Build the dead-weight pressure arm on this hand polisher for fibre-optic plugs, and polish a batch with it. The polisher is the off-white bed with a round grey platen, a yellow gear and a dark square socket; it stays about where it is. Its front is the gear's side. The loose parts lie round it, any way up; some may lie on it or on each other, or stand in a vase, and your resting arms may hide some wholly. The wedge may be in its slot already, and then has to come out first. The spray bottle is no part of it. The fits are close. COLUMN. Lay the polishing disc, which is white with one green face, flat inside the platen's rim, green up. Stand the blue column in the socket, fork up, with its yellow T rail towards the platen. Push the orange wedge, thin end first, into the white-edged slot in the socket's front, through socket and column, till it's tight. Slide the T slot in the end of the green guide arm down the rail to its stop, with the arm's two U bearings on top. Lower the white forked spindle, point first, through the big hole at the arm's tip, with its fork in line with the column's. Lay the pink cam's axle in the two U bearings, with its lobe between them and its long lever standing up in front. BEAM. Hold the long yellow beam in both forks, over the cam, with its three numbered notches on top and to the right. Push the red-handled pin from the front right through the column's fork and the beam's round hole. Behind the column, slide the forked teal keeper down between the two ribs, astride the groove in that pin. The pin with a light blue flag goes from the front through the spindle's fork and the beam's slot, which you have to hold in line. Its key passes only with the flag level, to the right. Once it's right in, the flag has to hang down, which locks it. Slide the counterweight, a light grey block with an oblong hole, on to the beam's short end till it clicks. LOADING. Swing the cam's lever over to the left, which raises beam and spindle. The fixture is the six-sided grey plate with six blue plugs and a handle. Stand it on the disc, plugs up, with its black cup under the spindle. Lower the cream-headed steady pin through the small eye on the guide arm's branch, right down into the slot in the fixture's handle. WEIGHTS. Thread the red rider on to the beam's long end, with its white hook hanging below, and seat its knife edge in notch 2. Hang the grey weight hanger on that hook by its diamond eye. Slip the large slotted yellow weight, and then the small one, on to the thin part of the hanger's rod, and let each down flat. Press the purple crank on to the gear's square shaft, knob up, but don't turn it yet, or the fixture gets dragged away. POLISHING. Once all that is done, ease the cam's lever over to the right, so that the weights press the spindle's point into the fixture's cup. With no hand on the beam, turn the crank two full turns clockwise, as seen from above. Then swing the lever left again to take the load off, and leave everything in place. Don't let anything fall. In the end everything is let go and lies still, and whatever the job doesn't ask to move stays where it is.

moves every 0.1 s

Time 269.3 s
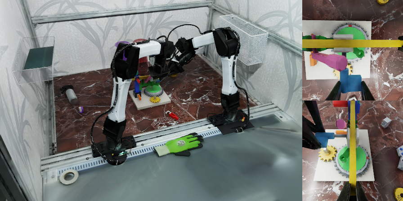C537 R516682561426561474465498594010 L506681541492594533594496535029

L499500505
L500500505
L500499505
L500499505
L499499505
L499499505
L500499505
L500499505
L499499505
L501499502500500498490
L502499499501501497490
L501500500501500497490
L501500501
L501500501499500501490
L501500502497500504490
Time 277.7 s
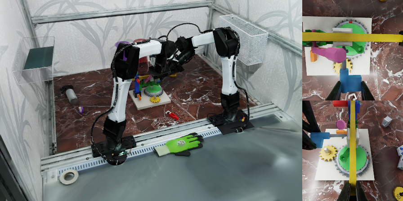C537 R516681561427563474465498594010 L506680539492595532593496536029

L500505501
L501504501
L500504501
L501504501
L501505501
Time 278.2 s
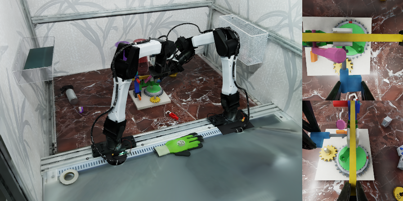C537 R516681561427563474465498594010 L506680539492595531594496535029

L501505501
L501505501
L501504501
L500504500
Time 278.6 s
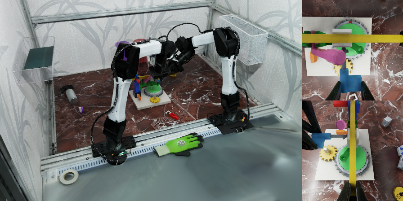C537 R516681561427563474465498594010 L506680539492595531594497535029

L501502500
L501502499
L501502499
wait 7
L500501499
L500500500
L499500500
L499500501
L498500501
L497500501
L497500502
L496500502499500499490
L496500503
L495500504
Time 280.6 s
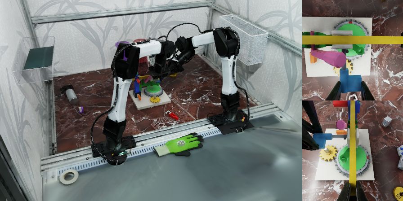C537 R516681561427563474465498594010 L506681540492595530593496535029

L496500505
L496499505
L496499506
L496500507
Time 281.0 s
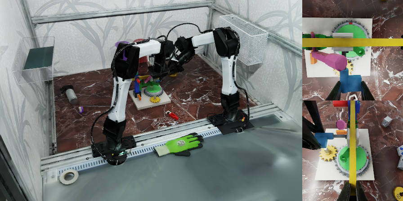C537 R516681561427563474465498594010 L506680541493595530593496535029

L496500507
L497500505
L497500504
L498500502
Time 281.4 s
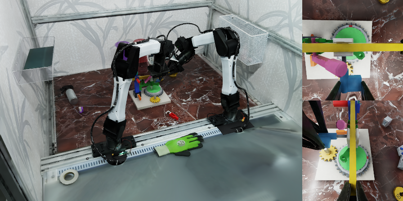C537 R516681561427563474465499594010 L505680542493595530593496535029

L498500502
L498500502
L498500502
L498500502
L498500501
hold
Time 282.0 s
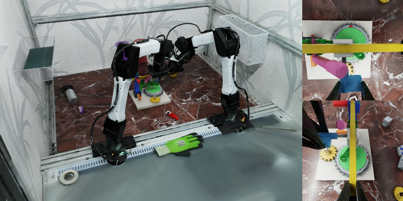C537 R516681561427563474465498594010 L505680542493595530594496535029

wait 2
L500500500
L501500500
L500500501
L499500502
L499500503
L498500503499500501490
L499500503
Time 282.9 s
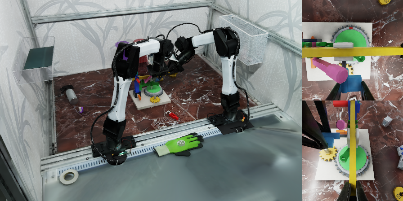C537 R516681561427563474465498594010 L504680543493595530593496535029

L499500502
L499500501
L499500500
L499500500
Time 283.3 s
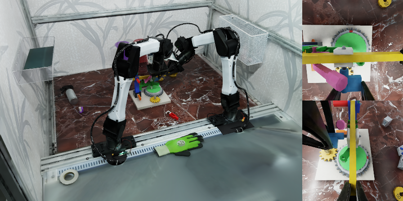C537 R516681561427564474465498594010 L504681545492595530593496535029

L499500500
L499500501
L499500501
L499500500
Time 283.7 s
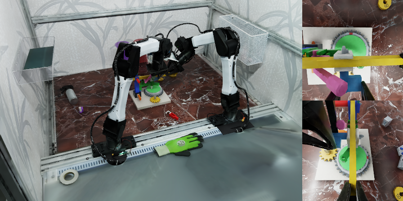C537 R516681561427564474465498594010 L503681546492595530594496535029

L499500501
L500500500
hold
hold
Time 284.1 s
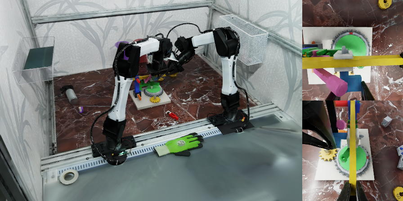C537 R516681561427564474465498594010 L503680546492595529594497535029

hold
R500500500500500500516
R500500500500500500516
R499498500500500501514
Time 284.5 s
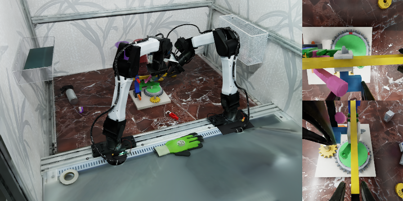C537 R518683561430567475465499594024 L503681546493595529594497535029

R496492501499499504500
R495491500499499505500
R495491500499499505500
R499487503499499505500
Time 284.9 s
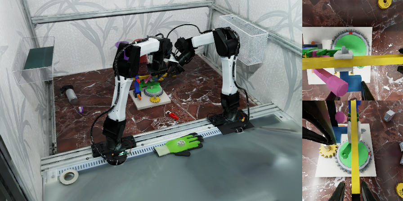C537 R518683561430566474465500594025 L503681546493595529594497535029

R504483506500500505500
R511478508500500504500
R518476510500500503500
R523473510501500503500
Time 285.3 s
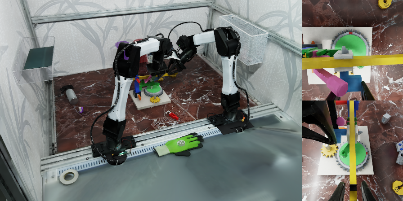C537 R520679563428565474466500594025 L503681546493595529594497535029

R524473507
R528469501501503501500 L499499500501499500514
R532464498501507500500 L499499500501499500513
R528466496502507500500 L499500500500499500511
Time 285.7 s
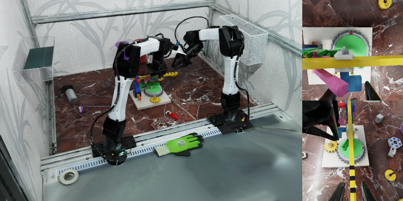C537 R528671565427564478470498595025 L503681546492595529594497535041

R527471491502512500500
R526479487500517498500
R528484485499523498500 L502500498508500503500
R527484490501526499500 L504500495515500506500
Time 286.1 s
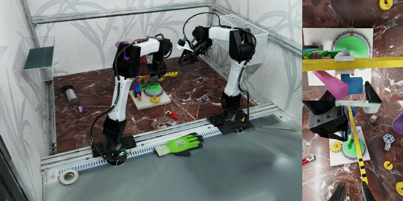C537 R536663559424564490484497599025 L502683546490595530594499535041

R526488495502528500500 L503498495522500508500
R525491498501528501500 L506487500527500507500
R524494500501529503500 L504478508531499506500
R524495502501529505500 L502478513532497506500
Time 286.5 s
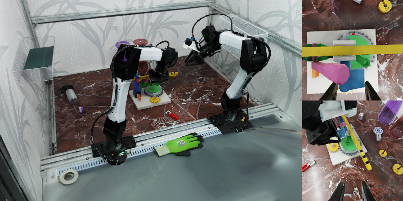C537 R544660553423563509509496600025 L503686543481586548595503532041

R523496502501529507500 L501480512532497507500
R522495504502528508500 L501481510532497507500
R515496508502521506500 L502480509525498504500
R513496510502520506500 L502477509524498503500
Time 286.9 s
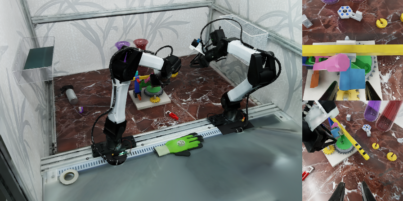C537 R550659550423558527530497595025 L503686544473570566594505534041

R513497511502519507500 L501476510523499503500
R514499508502519507500 L500479506521499504500
R514496508503517507500 L501481504520500504500
R511495510503516507500 L503480504519500503500
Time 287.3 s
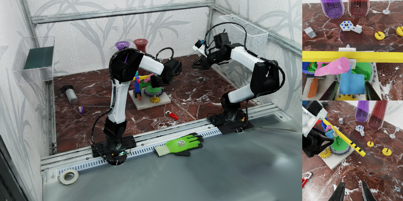C537 R553659549424553537543499590025 L502686546468557576593505535041

R511497510503515507500 L502481503518500503500
R511498510503515507500 L502479503517500503500
R510497510504513506500 L502480503515500501500
R507495512504510504500 L502482502518501503500
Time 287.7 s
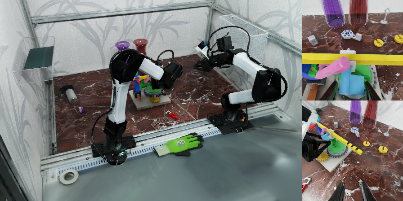C537 R555660548425549545552502585025 L502685547466546582593505536041

R505494512504507502500 L502483502522501505500
R504495513503506501500 L503484501526501508500
R504496512503505501500 L505481503528500508500
R504496512503505501500 L505481504522499504500
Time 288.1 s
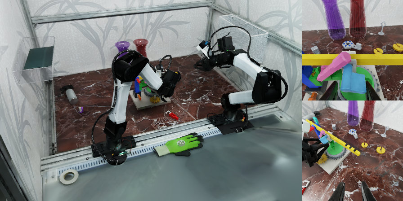C537 R556659548425548547554502584025 L501685547465528589593507535041

R503497510503504501500 L504481503515499501500
R502499506 L504478502511500497500
R501500503 L504483500507500497500
L503491498504501499500
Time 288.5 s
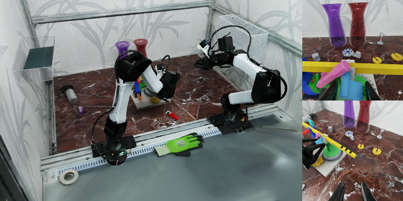C537 R556658551427546551557500582025 L502682548463517591593504537041

L503494497
L503496497
L502497498
L501498499
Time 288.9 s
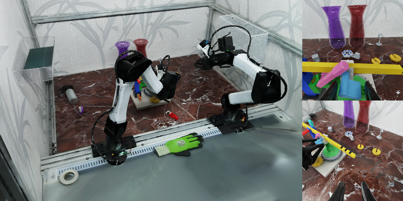C537 R556658551427545551557500582025 L502681548463516592593504536041

hold
hold
L500498500
L500498500
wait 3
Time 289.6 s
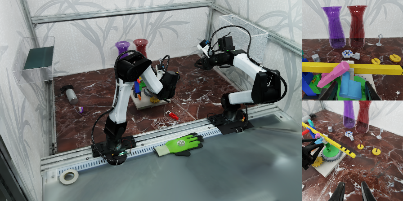C537 R556658551427546551557500582025 L502680548464515592593504536041

hold
hold
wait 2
L501502500498501506500
L501502500496502512500
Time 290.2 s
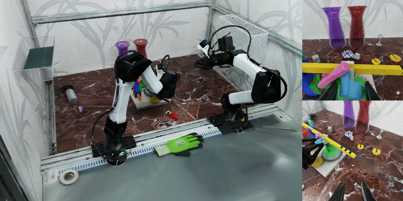C537 R556658551427546551557500582025 L502680548464515592593506536041

L501504499495503517500
L502505499494503519500
L502504500495503514500
L502504501497501509500
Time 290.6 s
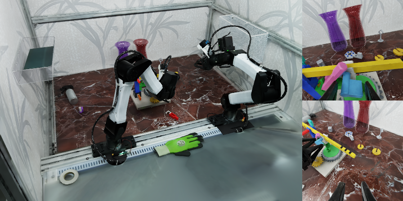C537 R556658551427546551557500582025 L502680547464515592592521533041

L501505501498501505460
L501505501499500503460
L501505501499500502471
L501505501500500502471
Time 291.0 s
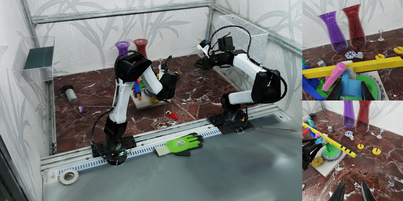C537 R557659551427546551557500582025 L502680547464514592592524532030

L501505501500500501471
L501504501
L501504501
L501504500
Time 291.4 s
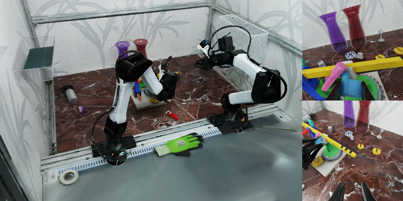C537 R557659551427546551557500582025 L503680547464513592592523532030

L501504500
L501504500
L501504500
L501504500
L500503500
L500503500
L500503500
L500503500
L500503500
L500503500
L500503500
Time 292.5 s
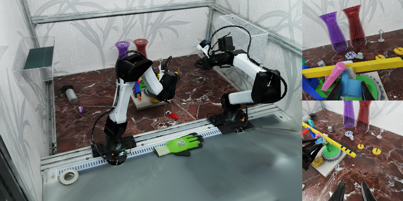C537 R556658551427546551557500582025 L503680547464513592592523533030

L500503500
L500503500
L500500501499498501490
L501498502499497501490
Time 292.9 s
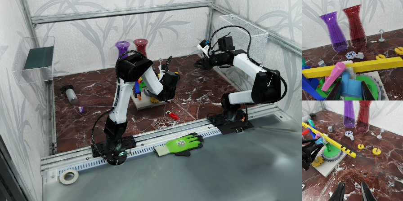C537 R556658551427546551557500582025 L503680547463513592591524533030

L501499502497497507490
L500499501495498513490
L500500501494499519490
L500500500492500522490
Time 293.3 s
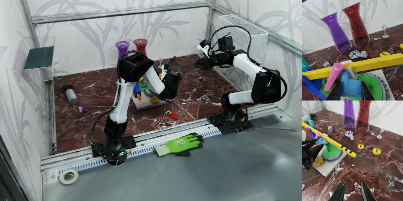C537 R556658551427546551557500582025 L503681548459513590586537534030

L500500500492500524490
L500500500492500524490
L499500500492500525490
L499500500491500525490
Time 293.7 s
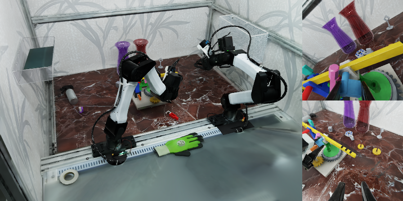C537 R556658551427546551557500582025 L503681547456510589574560530030

L499500500491500525490
L499500500491500525490
L498500500492500525490
L498499500492500525490
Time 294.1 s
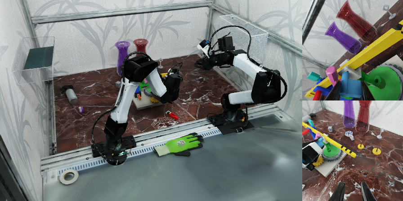C537 R556658551427546551557500582025 L502682547453507588557579524030

L499499500492501525490
L499499499491501524490
L499499499492501524490
L498499499492501524490
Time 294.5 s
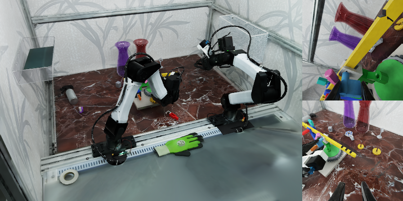C537 R556658551427546551557500582025 L502682547452504587539591517030

L498499499492501524490
L498499499491502525490
L498499499494502518490
L499498499496502511490
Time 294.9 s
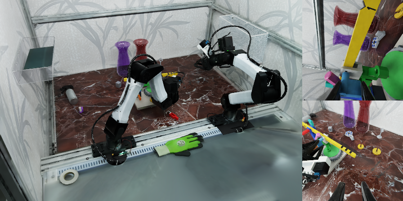C537 R556658551427546551557500582025 L502683547451500587516598509030

L499498500499502506490
L500498500500502503490
hold
hold
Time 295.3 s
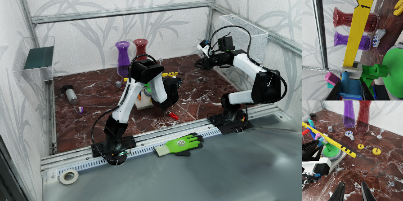C537 R556658551427546551557500582025 L501683547452499588512599507030

hold
hold
hold
hold
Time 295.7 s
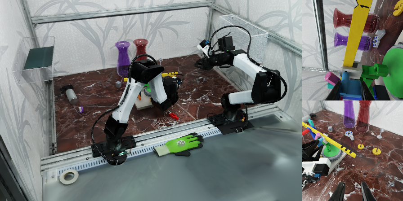C537 R556658551427546551557500582025 L501683547453499588511599507030

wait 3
L500499500
L501500499500500500490
L501500499500500500514
L501500499500500500510
L500499500500500500509
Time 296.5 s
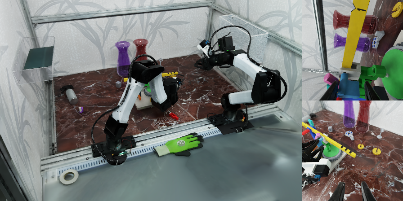C537 R556658551427546551557500582025 L502683547454499589511599507040

L498498499
L497497498
L496496497500497499500
L499497493500497499500
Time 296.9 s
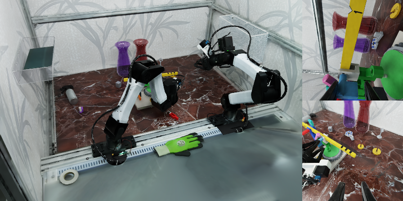C537 R556658551427546551557500582025 L502684547455499589510599506040

L501496489500497498500
L502496487501498498500
L503495487501498498500
L510486491504499492500
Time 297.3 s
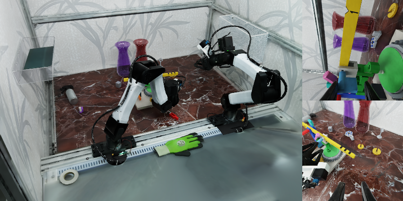C537 R556658551427546551557500582025 L504684545455500589510599506040

L518477496505499488500
L519463512508500481500
L516451528510500475500
L508447534511500473511
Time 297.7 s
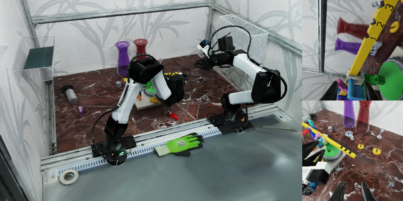C537 R556658551427546551557500582025 L510676549456501590525596511042

L500451535509501474511
L497462529506501478506
L498467524505502481500
L497468521504501481500
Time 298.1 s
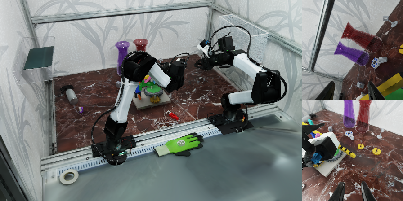C537 R556658551427546550557500582025 L510667558457505590543589516050

L494466520504501481500
L489464520505499479500
L485462521505498478500
L480464522504496477500
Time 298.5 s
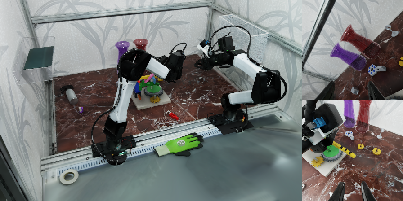C537 R556658551427546550557500582025 L508661565457511590558580518050

L476466522504495476500
L470473521503492475500
L465478520502490474500
L461486518500487474500
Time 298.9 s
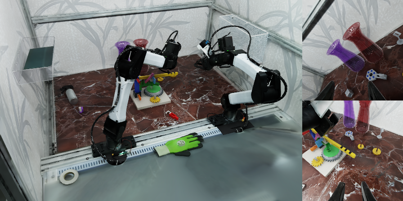C537 R556658551427546550557500582025 L501656573454519587570568523050

L458493516499486474500
L458506513497485476500
L458518511495484477500
L460528509493484478500
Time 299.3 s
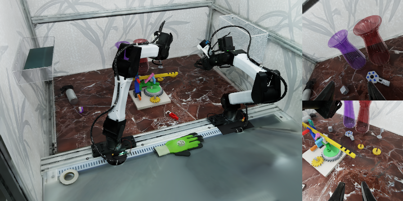C537 R556658551427546550557500582025 L486655579447533578581547535050

L461530506493484479500
L462530502493484479500
L464529500493483479500
L467530498493483479500
